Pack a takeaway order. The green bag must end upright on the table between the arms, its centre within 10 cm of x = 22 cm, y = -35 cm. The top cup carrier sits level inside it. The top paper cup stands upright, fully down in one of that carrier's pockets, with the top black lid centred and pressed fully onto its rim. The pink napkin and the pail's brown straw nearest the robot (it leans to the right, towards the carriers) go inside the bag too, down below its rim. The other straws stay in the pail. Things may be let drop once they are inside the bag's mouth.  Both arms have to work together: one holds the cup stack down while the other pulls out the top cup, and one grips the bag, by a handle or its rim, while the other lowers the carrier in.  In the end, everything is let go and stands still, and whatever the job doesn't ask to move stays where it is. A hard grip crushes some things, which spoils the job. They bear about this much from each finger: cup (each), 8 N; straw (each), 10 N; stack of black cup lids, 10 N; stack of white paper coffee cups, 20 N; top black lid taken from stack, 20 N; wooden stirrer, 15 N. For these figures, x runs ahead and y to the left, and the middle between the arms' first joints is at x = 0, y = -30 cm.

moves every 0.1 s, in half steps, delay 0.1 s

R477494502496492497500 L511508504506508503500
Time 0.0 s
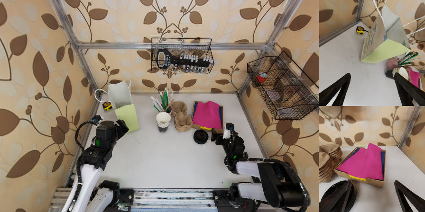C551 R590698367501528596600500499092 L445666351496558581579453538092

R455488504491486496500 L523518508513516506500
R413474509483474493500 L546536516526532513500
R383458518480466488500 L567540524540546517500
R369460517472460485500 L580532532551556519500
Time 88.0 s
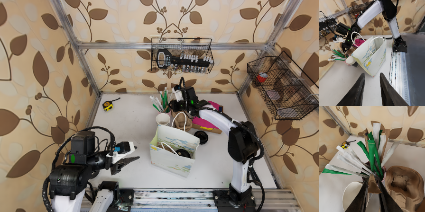C551 R516680400445562555583532547021 L480638306582545535529520407030

R494482513
R496480511
R498482510
R498484510504504501486
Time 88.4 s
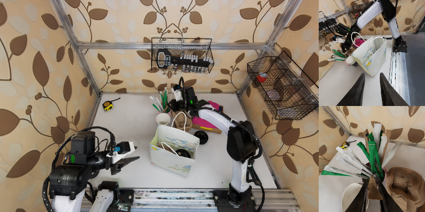C551 R515680400445562556582532547021 L480638306582545535529520407030

R498484510504504501486
R499486508504504501494
R501492504
hold
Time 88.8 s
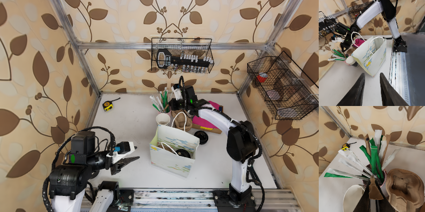C551 R515678401445561557583531547006 L480638306582545535529520407030

hold
R502498502500500500508
hold
hold
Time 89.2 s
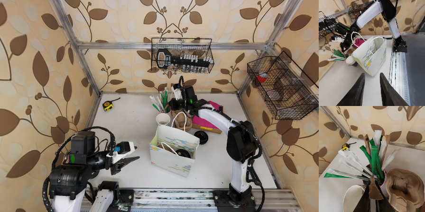C551 R515678402445561558583531546006 L480638306582545535529520407030

hold
R502504498
R502504498
R502504498
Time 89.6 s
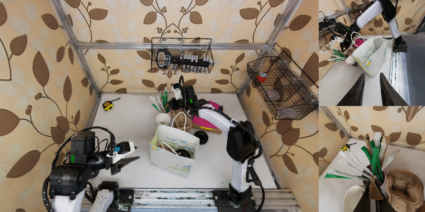C551 R515678402445560558583531546006 L480638306582545535529520407030

R502504498
R502504498
R500504498
R500504498
hold
R500504498
R506488499
R513472498
R525442496
R533412496
R542392493
R545380488
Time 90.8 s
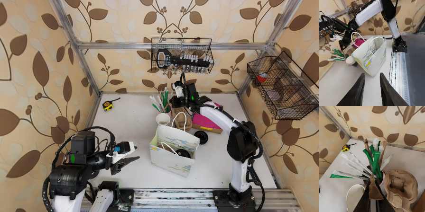C551 R517672403446562557584532545006 L480638306582545535529520407030

R548370480506498501500
R551362475508498503500
R556354471511498504500
R558348470513500504500
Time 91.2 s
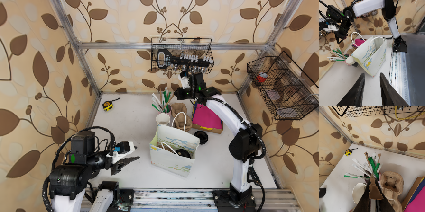C551 R523656404446560559584532544006 L480638306582545535529520407030

R560354448516504501500
R560362423517508495500
R563372387519514485500
R568372370526520478500
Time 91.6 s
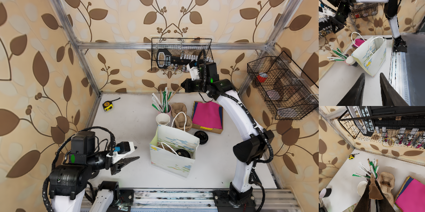C551 R532637399448555565585529543006 L480638306582545535529520407030

R568376358529524475500
R569392354528526470500
R575416361521526471500
R582438368513524470500
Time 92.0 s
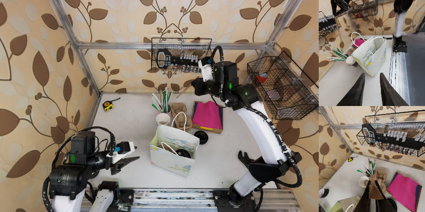C551 R539615378458547578591515539006 L480638306582545535529520407030

R587456363507516473500
R587460355502508476500
R589466343499498482500
R588470335497490485500
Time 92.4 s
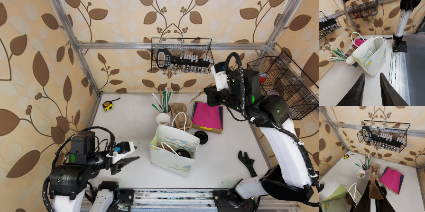C551 R548607357467547582593504535006 L480638306582545535529520407030

R575484341492482486500
R559496350490474488500
R521512382490460488500
R488526406490448488500
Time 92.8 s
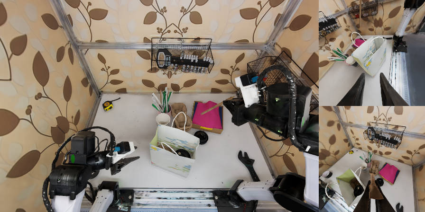C551 R557600334460547579590502544006 L480638306582545535529520407030

R451530432494434491500
R424526446497424493500
R411520454500418498500
R404504455506414503500
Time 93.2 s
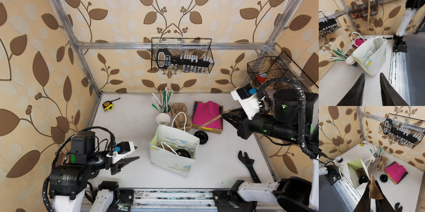C551 R552604324443554562574501568006 L480638306582545535529520407030

R412496460509422508500
R423492462509430508500
R451492469509452508500
R474488477507470507500
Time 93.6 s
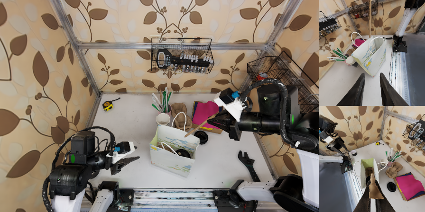C551 R541607320425554538547502588006 L480638306582545535529520407030

R489486482507482507500
R497488485507490505500
R498488489505492505500
R500490490505494505500
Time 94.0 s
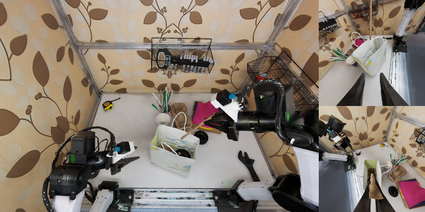C551 R539606319421552533539502592006 L480638306582545535529520407030

R502492490503496505500
R503494492
R503496496
hold
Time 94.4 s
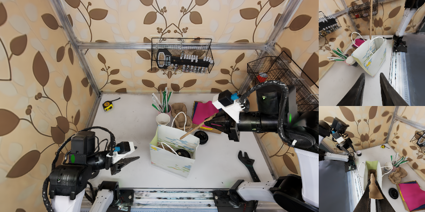C551 R539605318419550532537501593006 L480638306582545535529520407030

hold
hold
hold
hold
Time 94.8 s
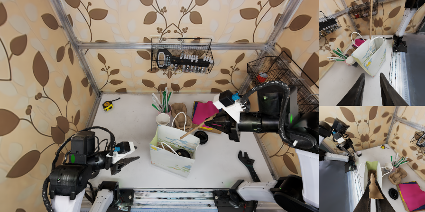C551 R539605318419549532537501593006 L480638306582545535529520407030

R489516504499500496500
R480530509
R465552516497500491500
R456558519499502492500
R458548521501504494500
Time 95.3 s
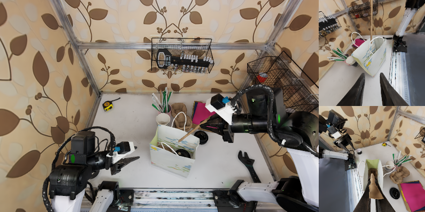C551 R535612319421554529535502594006 L480638306582545535529520407030

R459544525503506496500
R459544527504508499500
R462538522504508499500
R462544522504506499500
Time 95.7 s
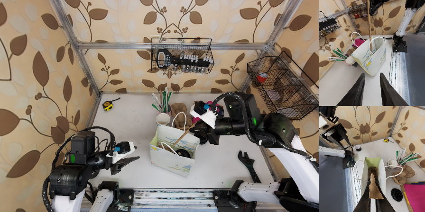C551 R528624321424559527535502594006 L480638306582545535529520407030

R459546523504506499500
R466540520502506500500
R466544518502506500500
R464548520504506501500
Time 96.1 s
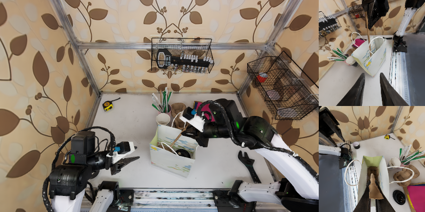C551 R523633324426562527535501594006 L480638306582545535529520407030

R471542515
R471544513502504500500
R469542517504504501500
R471538513
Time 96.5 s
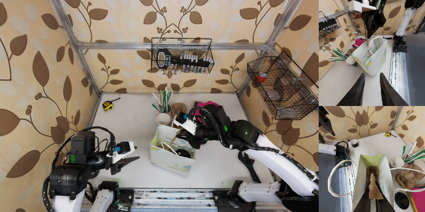C551 R519643326428564527536501593006 L480638306582545535529520407030

R472538511502504500500
R473534514502504500500
R473536514
R476534512500504498500
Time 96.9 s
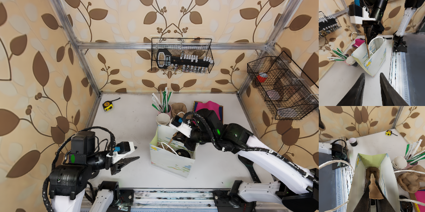C551 R516650327428564527536500593006 L480638306582545535529520407030

R480526509
R482520507
R485518505
R485520505498504498500
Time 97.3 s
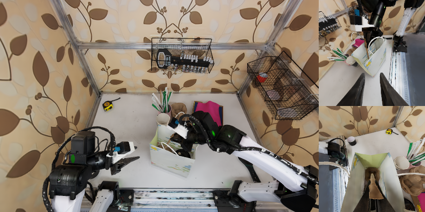C551 R513654328429565527536500593006 L480638306582545535529520407030

R485520503
R487522504
R489520502
R491514503498504498522
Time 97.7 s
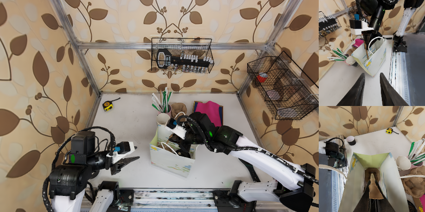C551 R512657329429565527536500593006 L480638306582545535529520407030

R492508501498502498522
R494506501500502498512
R494504499
R494504499
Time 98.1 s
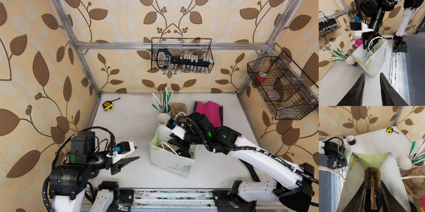C551 R512658329429565527536500593027 L480638306582545535529520407030

R496504499
R498504502
hold
hold
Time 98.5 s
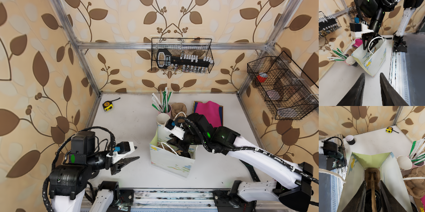C551 R511658329430566528537500593027 L480638306582545535529520407030

hold
hold
R511482496497500495500
R522464492495500491500
R543430485493500482500
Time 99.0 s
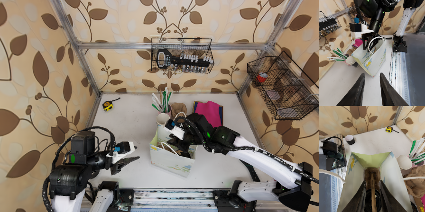C551 R511658329431567528537500593027 L480638306582545535529520407030

R563408479490500474500
R583408476488502467500
R600428475483506460500
R635482504480528466500
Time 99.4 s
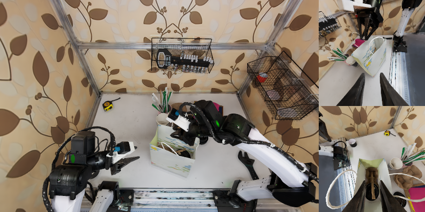C551 R515638328433569528538499593027 L480638306582545535529520407030

R660520528481548472500
R676544552483564479500
R671530557490568488500
R643534564492566497500
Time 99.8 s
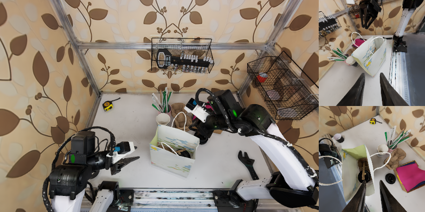C551 R537637336450577539560500580027 L480638306582545535529520407030

R619546572494564499500
R583574584491560503500
R556588597493558505500
R538598606495556507500
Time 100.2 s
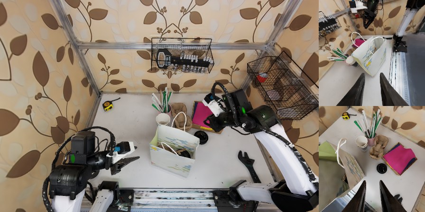C551 R555647348466581548584502555027 L480638306582545535529520407030

R530602617497556508500
R527604623497558508494
R529604625499560508494
R531604625499560506494
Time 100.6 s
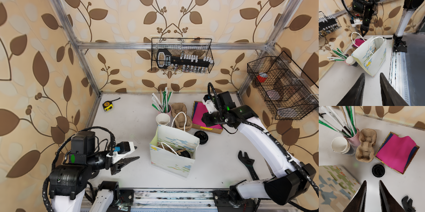C551 R559667364479585549595506530023 L480638306582545535529520407030

R533604624499560506500
R535606622499562506500
R536608618497562506500
R533584601499554504500
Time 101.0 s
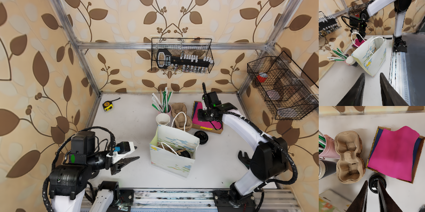C551 R562687382492588548600508501019 L480638306582545535529520407030

R529556586503544505500
R522512557509530504500
R518488536510518502500
R515482519508512501500
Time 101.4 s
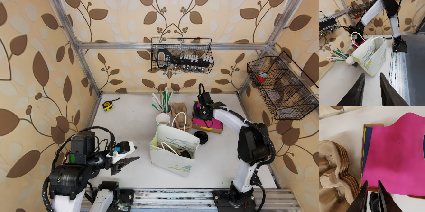C551 R564699393500589546598509482019 L480638306582545535529520407030

R514486513504508499500
R515490509502506498500
R515490509
R513492506
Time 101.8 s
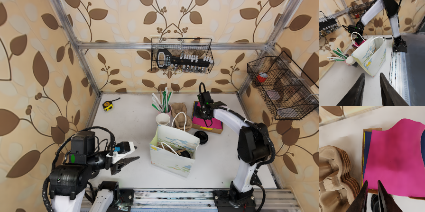C551 R564698394501587549597511479019 L480638306582545535529520407030

R510498502
R507504497
R503506494
R501506494
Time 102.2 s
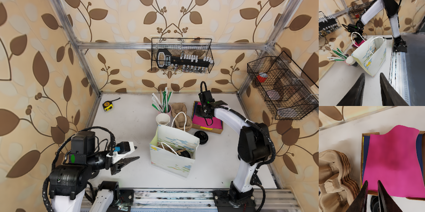C551 R565697396502587550597510478019 L480638306582545535529520407030

R501504496
R500504498
hold
hold
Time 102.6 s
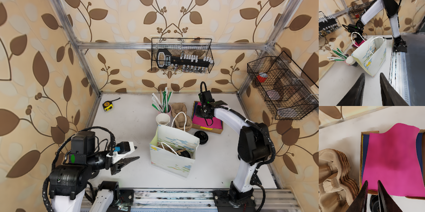C551 R566697395502587549597510478019 L480638306582545535529520407030

hold
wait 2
R495510507497500508500
R489520514495500515500
R481538525489498528500
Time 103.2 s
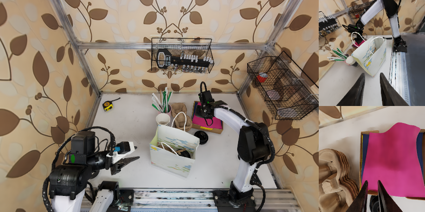C551 R566698396502588548597510478019 L480638306582545535529520407030

R472548530487498540500
R469548527489498539500
R464542520492496533500
R463532514498496524500
